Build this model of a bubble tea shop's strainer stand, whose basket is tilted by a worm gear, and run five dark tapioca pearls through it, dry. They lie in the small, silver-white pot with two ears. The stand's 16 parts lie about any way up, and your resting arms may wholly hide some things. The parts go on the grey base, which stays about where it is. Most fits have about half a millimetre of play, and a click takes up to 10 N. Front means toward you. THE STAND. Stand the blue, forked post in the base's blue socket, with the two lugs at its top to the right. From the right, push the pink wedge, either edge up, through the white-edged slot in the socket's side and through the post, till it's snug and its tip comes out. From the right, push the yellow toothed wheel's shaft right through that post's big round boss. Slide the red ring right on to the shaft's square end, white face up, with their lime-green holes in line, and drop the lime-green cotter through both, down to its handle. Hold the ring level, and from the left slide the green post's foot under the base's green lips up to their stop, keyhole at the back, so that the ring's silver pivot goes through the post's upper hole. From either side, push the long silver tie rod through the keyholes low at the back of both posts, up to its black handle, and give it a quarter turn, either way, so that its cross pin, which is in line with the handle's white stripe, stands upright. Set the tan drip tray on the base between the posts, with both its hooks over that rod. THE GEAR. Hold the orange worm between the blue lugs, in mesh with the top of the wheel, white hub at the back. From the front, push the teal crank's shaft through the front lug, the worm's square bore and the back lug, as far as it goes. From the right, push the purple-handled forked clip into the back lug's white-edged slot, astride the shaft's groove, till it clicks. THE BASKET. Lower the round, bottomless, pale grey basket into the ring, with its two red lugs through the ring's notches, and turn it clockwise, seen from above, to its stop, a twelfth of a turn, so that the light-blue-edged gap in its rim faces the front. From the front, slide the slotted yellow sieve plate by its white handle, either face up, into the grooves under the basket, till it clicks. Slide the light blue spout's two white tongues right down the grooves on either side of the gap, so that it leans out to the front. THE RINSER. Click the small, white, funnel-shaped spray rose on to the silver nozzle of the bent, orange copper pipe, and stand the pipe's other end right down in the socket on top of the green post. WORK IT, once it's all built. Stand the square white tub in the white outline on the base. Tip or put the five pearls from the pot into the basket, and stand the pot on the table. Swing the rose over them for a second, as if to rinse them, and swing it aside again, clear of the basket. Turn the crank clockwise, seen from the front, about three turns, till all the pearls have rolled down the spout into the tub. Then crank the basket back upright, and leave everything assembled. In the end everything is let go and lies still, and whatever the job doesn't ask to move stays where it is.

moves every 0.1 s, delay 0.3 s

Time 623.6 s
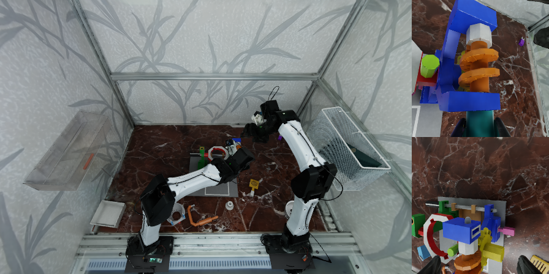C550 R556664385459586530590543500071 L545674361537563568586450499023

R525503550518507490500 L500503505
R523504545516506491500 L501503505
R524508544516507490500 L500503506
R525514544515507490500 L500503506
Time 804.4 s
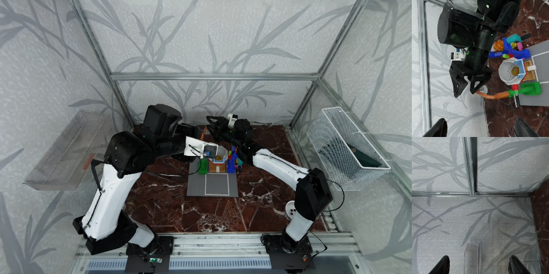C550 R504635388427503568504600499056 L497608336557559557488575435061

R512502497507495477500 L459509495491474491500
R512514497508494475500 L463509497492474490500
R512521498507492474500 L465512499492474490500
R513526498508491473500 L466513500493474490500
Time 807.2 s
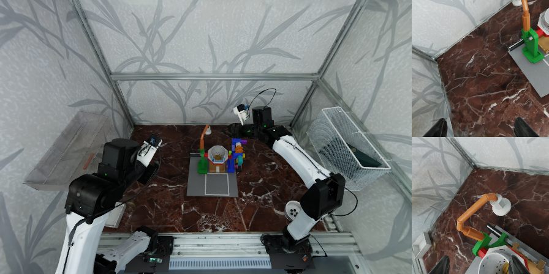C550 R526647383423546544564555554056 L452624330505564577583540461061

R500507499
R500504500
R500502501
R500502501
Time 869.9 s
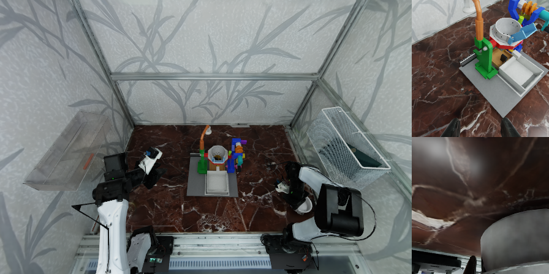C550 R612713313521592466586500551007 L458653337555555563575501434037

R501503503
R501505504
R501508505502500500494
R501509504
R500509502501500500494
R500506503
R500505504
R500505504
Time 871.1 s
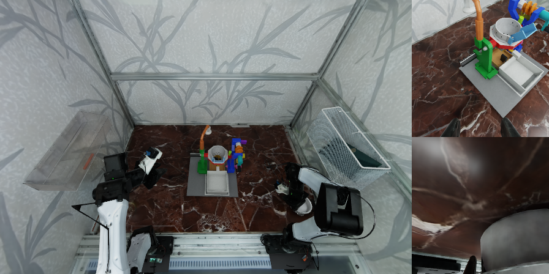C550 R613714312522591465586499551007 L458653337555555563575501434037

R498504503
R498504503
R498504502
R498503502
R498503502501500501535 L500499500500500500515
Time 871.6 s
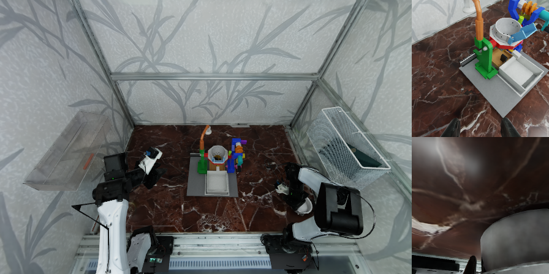C550 R613714312522591465586498551007 L458653337555555563575501434037

R498503502501500501535 L500499500500500500515
R498502502501500501524 L500499500500500500508
R499500503
R500499502
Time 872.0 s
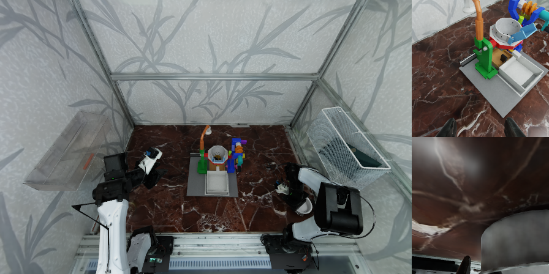C550 R613715312522591465586499551029 L458653337555555563575501434047

hold
hold
hold
hold
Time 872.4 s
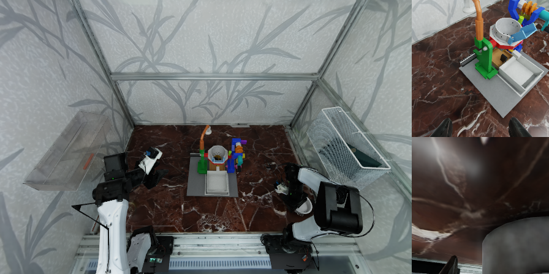C550 R613716313521592466586499551041 L458653337555555563575501434051

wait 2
R498484497497501499500 L496502509498495502500
R497470493493502498500 L491505518495489504500
R496458498496503495500 L491506522494487505500
R496452501499503492500 L491506524495487505500
R496454500501503491500 L492505522497487504500
R497453499506503488500 L493506525497485504500
R497453499511502485500 L496503528498484505500
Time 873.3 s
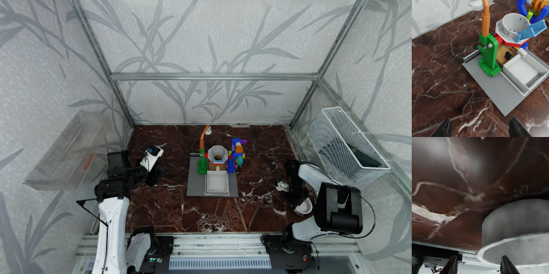C550 R612710314521591464586500550041 L458654339551559563578500438051

R499465497510502487500 L495502525499487504500
R500465498514503487500 L497501528499485504500
R501464499517504487500 L499500530500483504500
R498460504522503486500 L506499534501482504500
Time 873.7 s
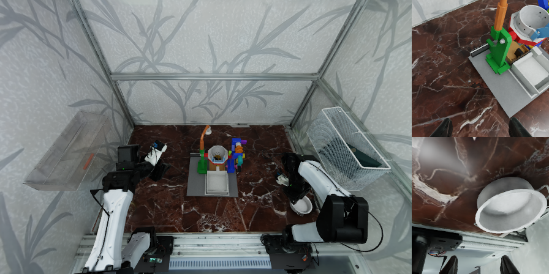C550 R609695317531591474585486551041 L459658345542567562584498445051

R496459508525503486500 L507500535503480504500
R495466515526505486500 L508498535505478503500
R493472521527506487500 L509495534506477503500
R488476528529507489500 L511492534508477501500
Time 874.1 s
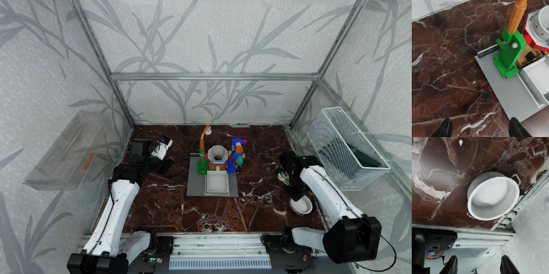C550 R607687317539591488583471548041 L461660351533571562588500453051

R483477533532507490500 L513490533510477500500
R477478537534507492500 L514490529511478499500
R473480539534507494500 L516488526512478499500
R479484533528507496500 L510487521511482498500
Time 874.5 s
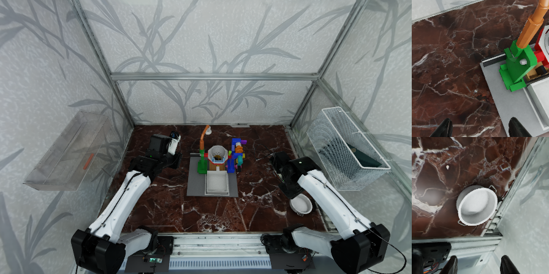C550 R603679321549587508578453541041 L468663359522572566594504465051

R476486531527506498500 L510487519512483497500
R471487530528504500500 L511487517512483497500
R470488528526503500500 L512488516511485497500
R467489526526502502500 L516488514511486496500
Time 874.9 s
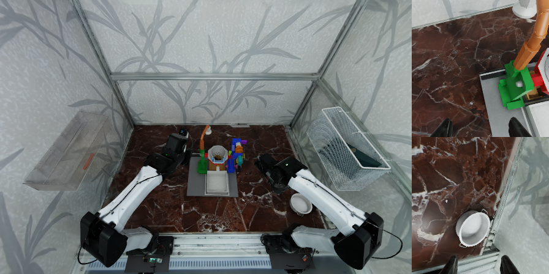C550 R593675330554579530574439527041 L477663364511568572598506479051

R464488525527502503500 L515488512512485495500
R464488523527501504500 L514488511512486495500
R460488520527501506500 L517489509512487495500
R459488518528501507500 L517489508512488495500
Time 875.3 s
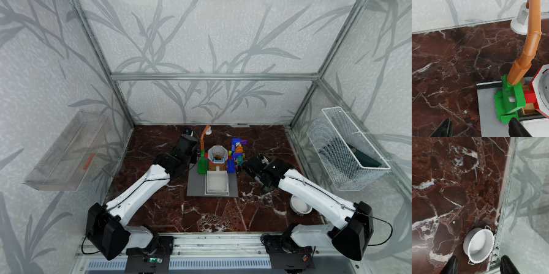C550 R583675335554572544573434518041 L483662367505563577599506489051

R460488516526500508500 L516488507512489495500
R459488513526500509500 L515490507511490495500
R457488511526499511500 L513492508510491496500
R458488510525499511500 L511493508508492496500
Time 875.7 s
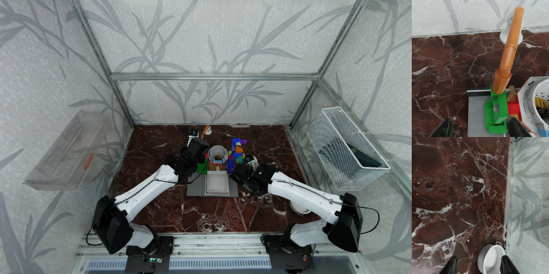C550 R570675338549564558575434509041 L490662367501558582600504496051

R457490507524498512500 L508495508507494497500
R456490505524497514500 L506496509506495498500
R458490504522497513500 L504496509506495498500
R461492503520496512500 L504499509504497499500
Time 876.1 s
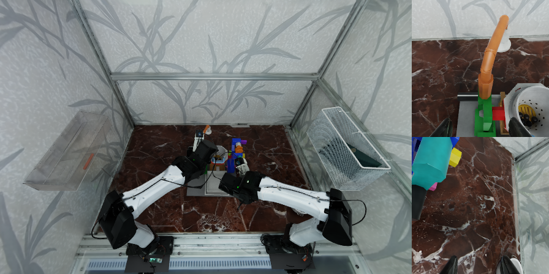C550 R558675338542557571578438503041 L496662368500553585600501500051

R466495503517496510500 L504500510503498499500
R469495503515496509500 L503499509503499499500
R478497507512497507500 L503501512503499499500
R487500510509498505500 L503502514503500499500
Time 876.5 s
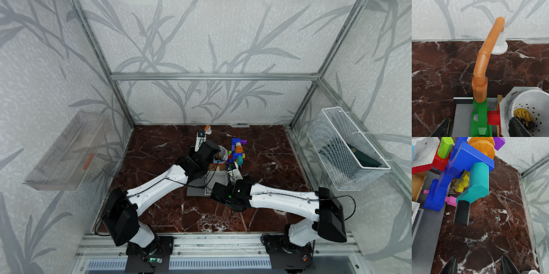C550 R546676337532550580583445501041 L498662369499552585600501500051

R493499510507499503500 L502503513
R498499511506500502500 L499503512
R501497511506501501500 L498501510502498500500
R505498512506502501500 L497502509
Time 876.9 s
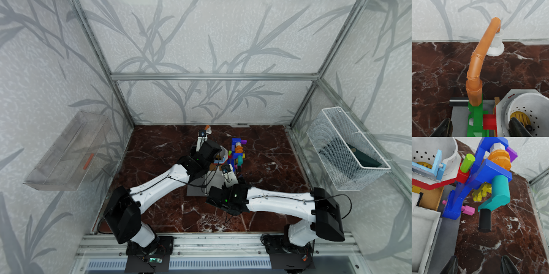C550 R540677337526547584586449502041 L499664371500552586600500500051

R505497511506502501500 L496504509501497501500
R505496511506502501500 L496503509501497501500
R505495511506501502500 L495502509502497501500
R504494509506501502500 L496500508502498500500
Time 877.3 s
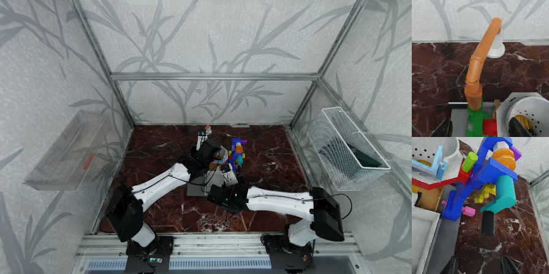C550 R540679339526547584585448503041 L499665373500552586600500500051

R503492506506501503500 L496499507502498500500
R500490505506501503500 L497499506
R500491504506501503500 L498499506
R501491504506502503500 L498500506
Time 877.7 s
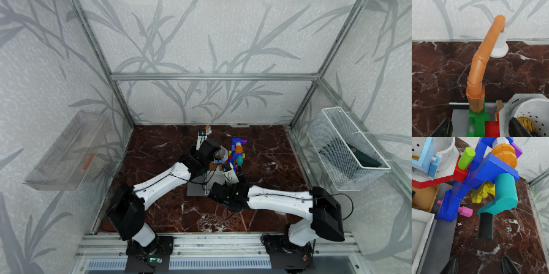C550 R542680341527547584584446502041 L498666374499552585600500501051

R501491504506502503500 L498499506
R502491503505502503500 L498499505
R502493502504501502500 L499498503
R502496502503501501500 L499498502
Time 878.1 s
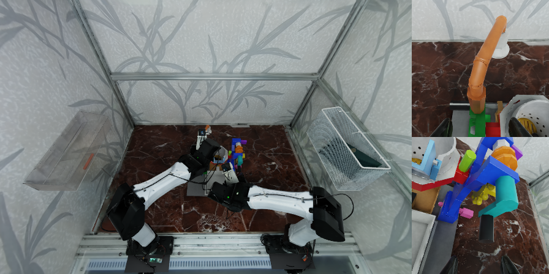C550 R542680342527547584585447503041 L498666374499552585600500501051

L499498501
hold
hold
R499502499
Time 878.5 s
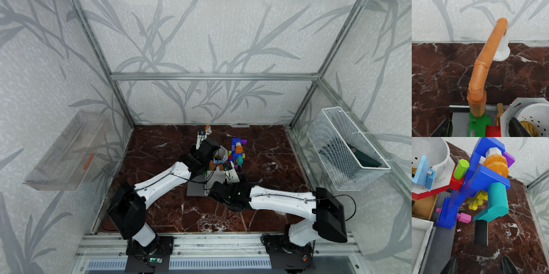C550 R542678342527543586586449499041 L498666375499551586600500501051

R499502499
R499502499
hold
hold
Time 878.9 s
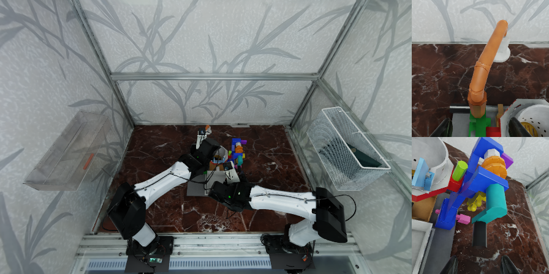C550 R542678343527543586586449499041 L498665375498551586600500502051

hold
hold
hold
hold
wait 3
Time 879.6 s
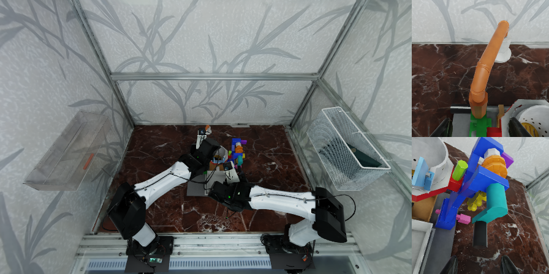C550 R542678343527543586586449498041 L498665375498551586600500502051

L499505504498499501500
L499509508495498501500
L500510513496498500500
L500509513498500500500
L501507508
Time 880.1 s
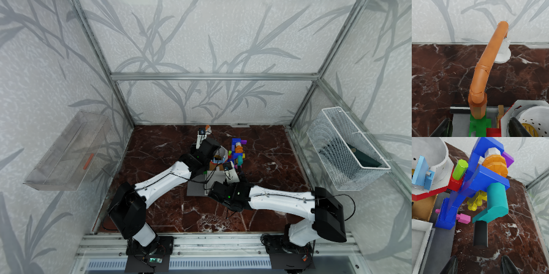C550 R542678343527543586586449498041 L498665376498551586600501503051

L503505507
L504504508500502498500
L504505509500502498500
L503505509
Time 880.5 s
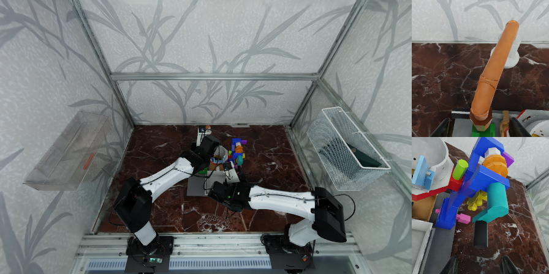C550 R542678343527543586586449498041 L497668380494552585600502505051

L502505507
L501505507500501499500
L502506505
L503506503
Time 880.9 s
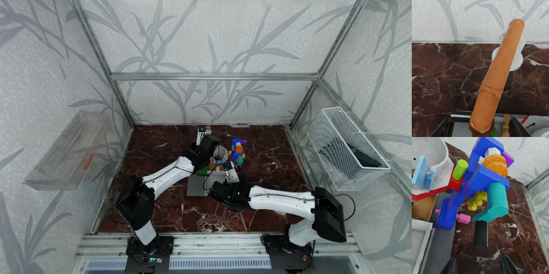C550 R542678343527543586586449498041 L497669382494553585600502506051

L503503502
L502501501
L502501501
L502501501
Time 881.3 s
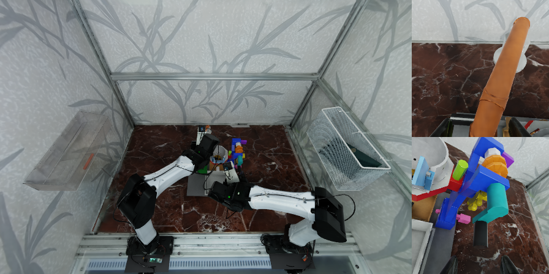C550 R542678343527543586586449498041 L497671384494553585600503506051

L502501500
L502502500
L501502499
L501502499
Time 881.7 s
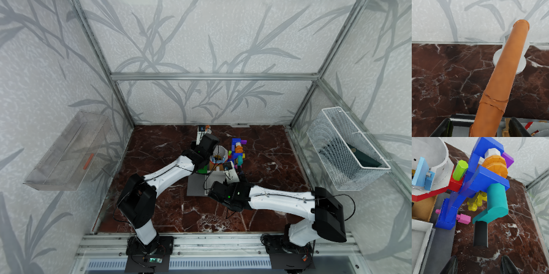C550 R542678343527543586586449498041 L497670384494552585600502506051

L500502499
L499502499
L499502499
L499502499
